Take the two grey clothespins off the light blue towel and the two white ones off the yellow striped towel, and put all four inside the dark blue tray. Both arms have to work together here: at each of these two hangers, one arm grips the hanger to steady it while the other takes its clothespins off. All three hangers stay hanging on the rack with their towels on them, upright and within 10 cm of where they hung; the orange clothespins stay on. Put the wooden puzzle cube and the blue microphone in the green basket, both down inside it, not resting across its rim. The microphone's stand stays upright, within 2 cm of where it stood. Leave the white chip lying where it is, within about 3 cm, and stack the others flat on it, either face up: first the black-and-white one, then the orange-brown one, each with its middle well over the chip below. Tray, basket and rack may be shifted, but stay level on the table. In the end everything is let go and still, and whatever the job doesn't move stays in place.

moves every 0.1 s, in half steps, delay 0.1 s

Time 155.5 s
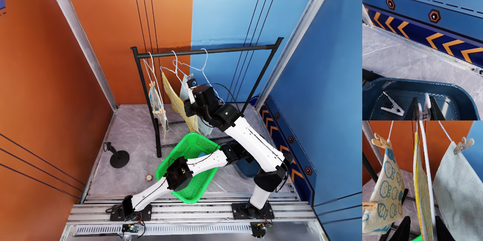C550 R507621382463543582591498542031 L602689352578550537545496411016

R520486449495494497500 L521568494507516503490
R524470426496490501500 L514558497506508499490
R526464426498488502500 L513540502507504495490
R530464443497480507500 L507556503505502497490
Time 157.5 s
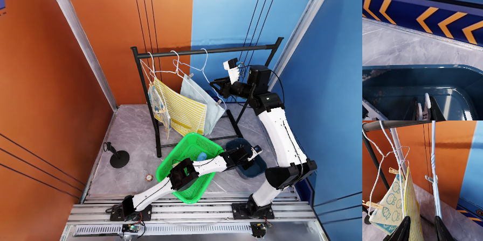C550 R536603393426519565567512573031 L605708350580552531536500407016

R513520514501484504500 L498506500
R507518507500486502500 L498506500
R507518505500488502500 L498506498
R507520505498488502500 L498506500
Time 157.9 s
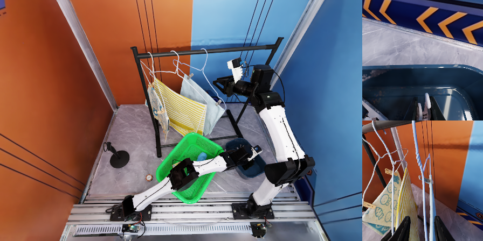C550 R539604397424516562564513575031 L605708350580552531536500407016

R510524508498490500500 L498506500
R510526510496492501500 L498506500
R508526509496492501500 L498506498
R505522503496492501500 L498506500
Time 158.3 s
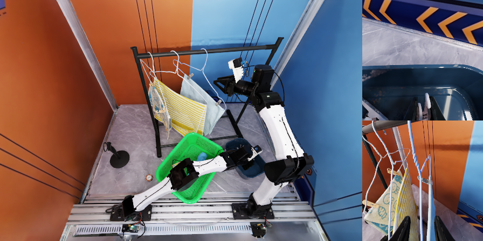C550 R540605398422515561563513577031 L605708350580552531536500407016

R504520499496494501500 L498506500
R502518498496494499500 L498504500
R502518498496494499500 L498506498
R501516496496494499500 L498506498
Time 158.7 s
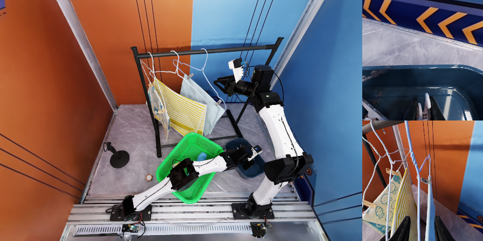C550 R540606399422515560562513577031 L605708350580552531536500407016

R503516495496496499500 L498504498
R504516497496496499500 L496506501
R502514498 L496504501
R499508496 L498504500
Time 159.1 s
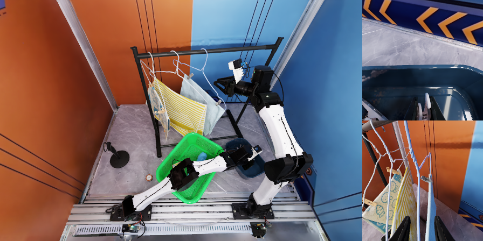C550 R541607399421515559561514578031 L605708350580552531536500407016

R499506496 L498504498
R500504498 L498504498
L498504498
L498504498
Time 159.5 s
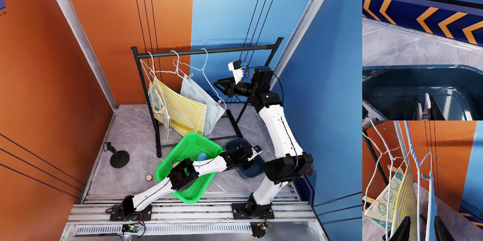C550 R541608399420516558560514579031 L605708350580552531536500407016

L498504500
R500496498 L498504500
R500496498 L498504498
R500496498 L498504498
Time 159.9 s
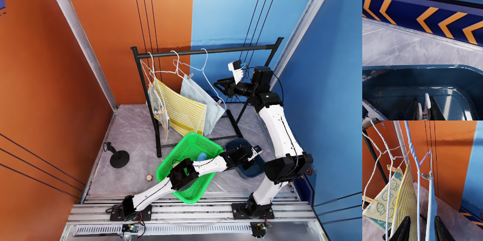C550 R541608399420516558560514579031 L605708350580552531536500407016

R502496500 L498504500
R502496500 L498504500
L498504498
L498504498
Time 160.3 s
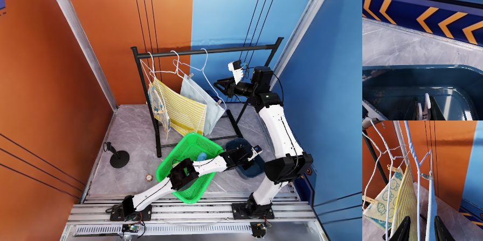C550 R541608399420516558560514579031 L605708350580552531536500407016

R500496498 L498504498
L498504500
L498504498
L498504498
L498504498
L498504498
L498504500
L498504498
R482502510498498500500 L498504498498500502529
R461506520496498501500 L498504498498500502529
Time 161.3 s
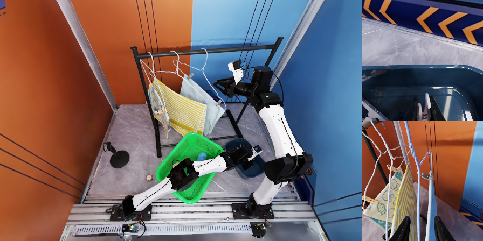C550 R541608399420516558560514579031 L605708350580552531536500407019

R447508531494496501500 L500500500500500500521
R434518538492494500500 L513474506504500489500
R449526539490496500500 L519460504506502487500
R464528534490500500500 L517464503504502487500
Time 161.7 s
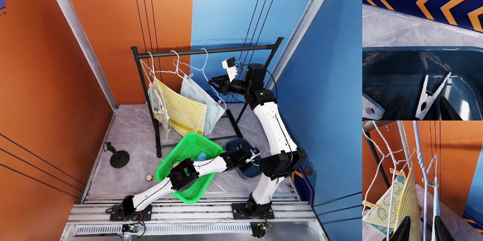C550 R533607401418516555557513581031 L602714349576559529536500407044

R473524526492502502500 L508452521504502489500
R472514522494500501500 L502440538504500489500
R475510519 L501426536504500489500
R483508518 L503410538506500487500
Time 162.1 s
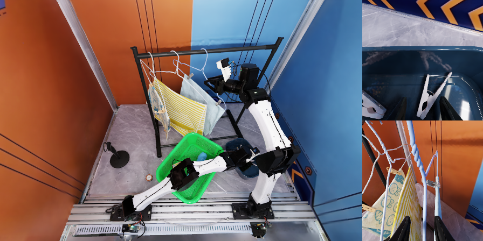C550 R529609404418517555557514581031 L601714350575559529537500407044

R490514512494500501500 L510388539511498482500
R492514510494500501500 L518370539516496476500
R492514510494500501500 L520380531514498477500
R492514510494500501469 L511370526524490475500
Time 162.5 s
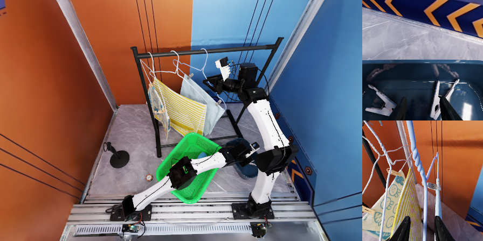C550 R529609405418517555557514581031 L601706354576557532538501408044

R494512509494500501469 L497372525529482474500
R495510507496500501487 L492380522528482476500
R495508503 L487336525535478469500
R496508501 L502322522531484463500
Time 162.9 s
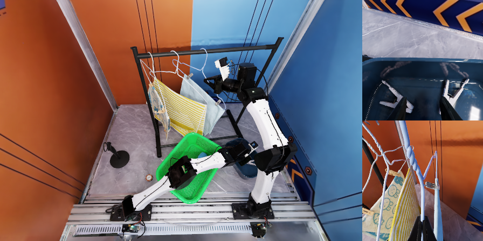C550 R528609406418517555557515581003 L598707357572557540544507411044

R496508503 L507332517526490464500
R498508502 L515350515520494466500
R498508502 L498356519524490469500
R498508502 L487358519527486470500
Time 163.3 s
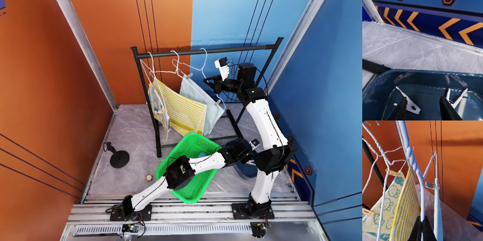C550 R528609406418517555557516581003 L598698358573550548549511414044

R498508502 L489358516525488471500
R500508500 L501354516520492469500
R500506500 L489342518526488466500
R500508500 L491356514523490471500
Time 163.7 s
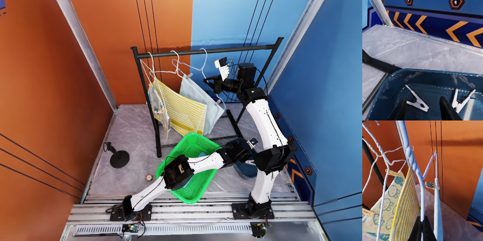C550 R528609406418517555557516581003 L595695360570546554553515417044

R500506500 L473342518529484470500
R500506500 L485348515526488468500
R500506500 L478350514526486468500
R502506500 L467340519530482467500
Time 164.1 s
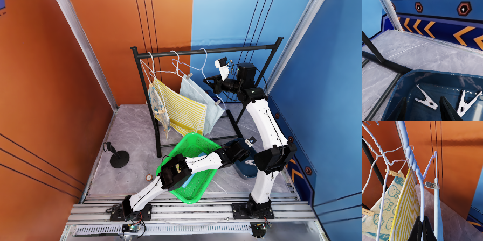C550 R528609406418517555557516581003 L590689362568541561558520421044

R502506500 L472354514527486470500
R504506499 L461344518530480467500
R504506499 L476352515526486468500
R506506501 L470356514526484468500
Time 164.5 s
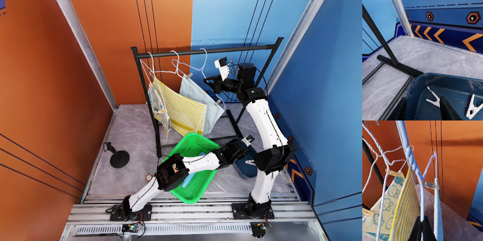C550 R528609406418517555557516581003 L586683364564535568564525427044

R511506502 L458348514528482468505
R511506502 L463360509525484471505
R517506503 L451348512528480468500
R516506501 L467356509524486469500
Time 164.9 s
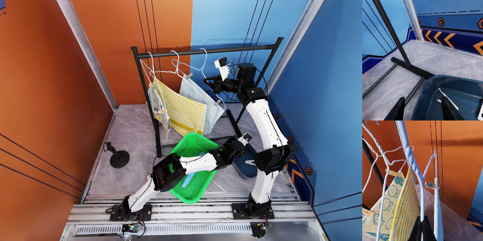C550 R528609406418517555557516581003 L580678365560528575569529434048

R516506501 L461362508525484471500
R521506502 L449354510528482468500
R527506505 L433348509533476469500
R525506505 L444356507529482470500
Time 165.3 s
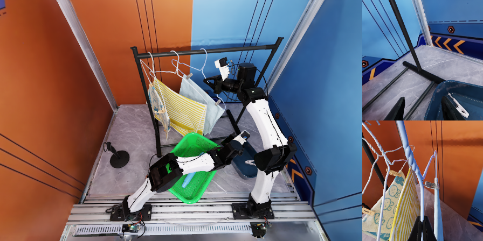C550 R528609406418517554556516581003 L575672367555520581575532442048

R527506505 L447352509528482468500
R525506505 L437350510528480468500
R525506505 L422350509530476467500
R524506506 L438362506525482471500
